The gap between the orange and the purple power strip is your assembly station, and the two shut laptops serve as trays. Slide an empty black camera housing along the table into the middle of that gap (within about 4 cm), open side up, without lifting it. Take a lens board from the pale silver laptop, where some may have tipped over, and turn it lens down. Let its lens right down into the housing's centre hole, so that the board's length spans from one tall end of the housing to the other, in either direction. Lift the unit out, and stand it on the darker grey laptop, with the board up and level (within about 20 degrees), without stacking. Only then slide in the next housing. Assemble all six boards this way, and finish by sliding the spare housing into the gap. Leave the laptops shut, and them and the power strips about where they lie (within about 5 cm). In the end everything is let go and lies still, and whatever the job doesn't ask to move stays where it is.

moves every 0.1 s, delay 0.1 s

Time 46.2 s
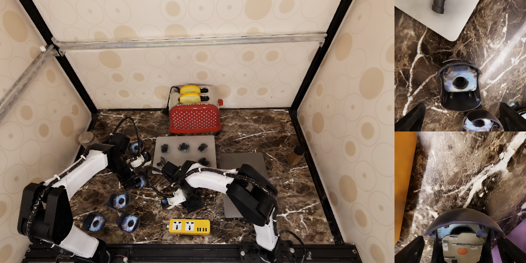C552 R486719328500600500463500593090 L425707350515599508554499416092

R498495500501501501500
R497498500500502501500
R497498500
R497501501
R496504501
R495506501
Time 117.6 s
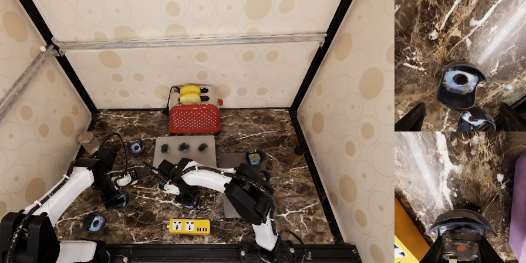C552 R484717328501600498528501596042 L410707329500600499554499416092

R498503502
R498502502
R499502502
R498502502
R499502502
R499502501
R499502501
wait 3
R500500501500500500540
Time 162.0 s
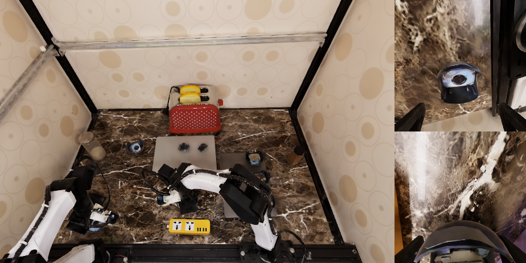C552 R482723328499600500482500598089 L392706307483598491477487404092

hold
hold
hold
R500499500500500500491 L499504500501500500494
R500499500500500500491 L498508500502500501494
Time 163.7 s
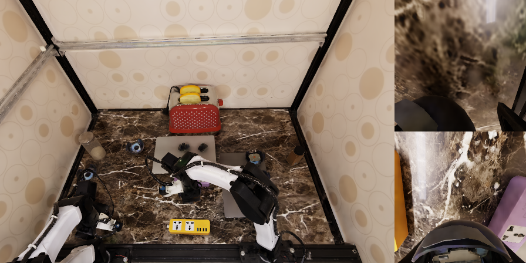C552 R487712334499600500486500599072 L390723307482598501478497403087

R528484524500501499490 L496499502
R530486528 L496499502
R522487523 L497499501
R520488523502499502490 L497499501
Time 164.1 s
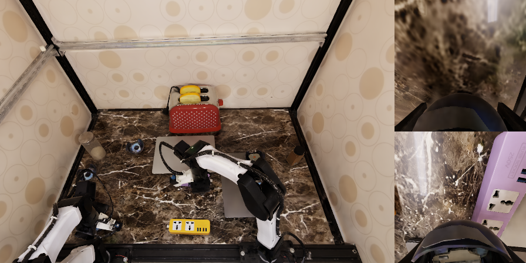C552 R497709342501600498491502600072 L390723307482598503478499403087

R521489524502499502490 L498499500
R526489530503500502490
R521490525503500501490
R520491525503499501490
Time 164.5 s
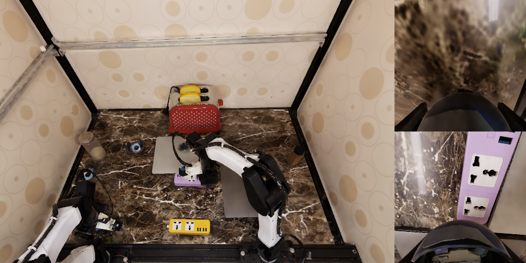C552 R506709350500600498493502600072 L390723307481598503478499403087

R521493526502499501490
R527495531
R522498526
R521504523500499499490
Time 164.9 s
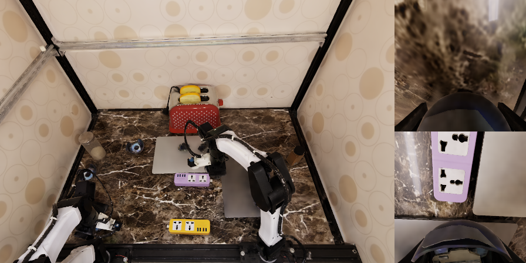C552 R514706358498600500496499600072 L390723307481598503478499403087

R521509523499499499490
R526510529499500499490
R522507525
R518509523500500499490
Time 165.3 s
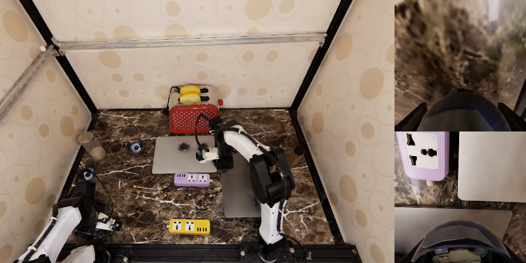C552 R523709366499600499498501600072 L390723307481598503478499403087

R514511520
R513513521501499500490
R514513521
R509508516
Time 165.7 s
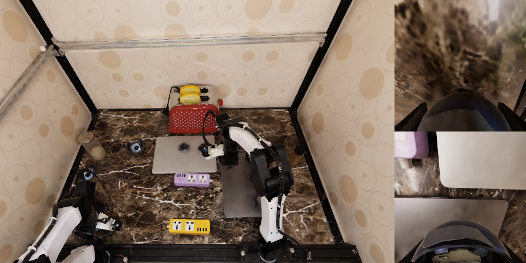C552 R527711370499600499498501600072 L390723307481598503478499403087

R503508513
R500509511
R500512510501500500490
R501513509
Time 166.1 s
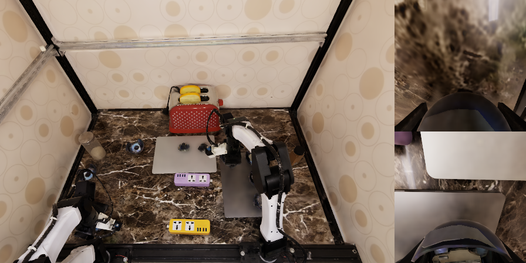C552 R531714373499600500499500600072 L390723307481598503478499403087

R502513508
R502510506
R500511504
R500513502
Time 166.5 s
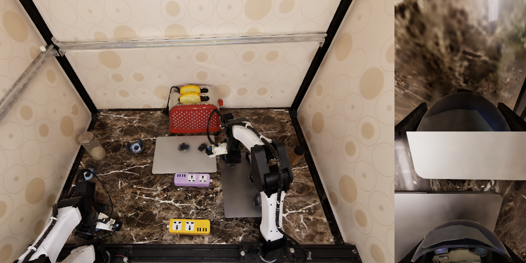C552 R531716375499600501499499600072 L390723307481598503478499403087

R500513501
R500512499
R500510499
R500509499
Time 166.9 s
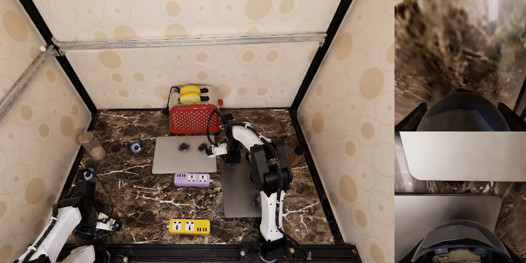C552 R531717376499600501499498600072 L390723307481598503478499403087

R500508499
R500508499
R500507499
R500505499
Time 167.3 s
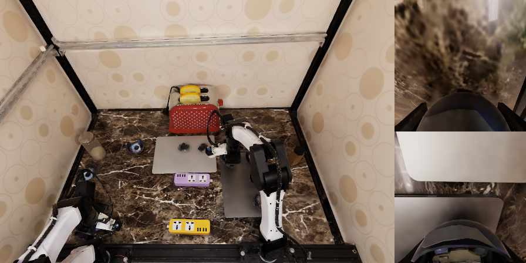C552 R531718376499600501499499600072 L390723307481598503478499403087

R500502499
hold
hold
R500500500500500500516 L500500501500500500495
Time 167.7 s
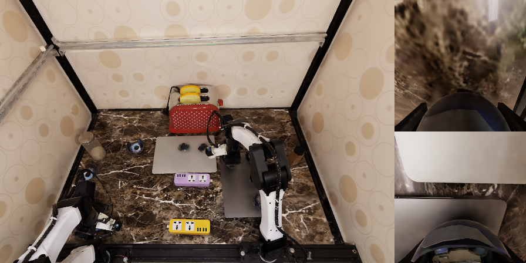C552 R531719375499600500499500600072 L390723307481598503478499403087

R500499500500500500516 L500500501500500500495
R500492500500500500512 L500500500500500500491
R500485500 L500500501500500500491
R500473499500501502500 L500500501500500500491
